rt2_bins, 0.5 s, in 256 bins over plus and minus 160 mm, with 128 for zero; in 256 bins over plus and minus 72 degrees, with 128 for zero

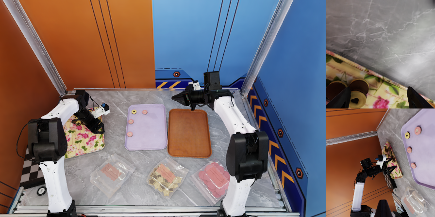R 457 -114 259, 32 87 -38, -23 -32 -92, 0. L 446 287 41, 10 -24 -97, -70 -71 10, 76. Camera -128 -62 881, 64 0 -77, 0 -100 -1

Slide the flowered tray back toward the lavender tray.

0 128 128 128 128 128 128 255 115 120 124 141 135 208 84
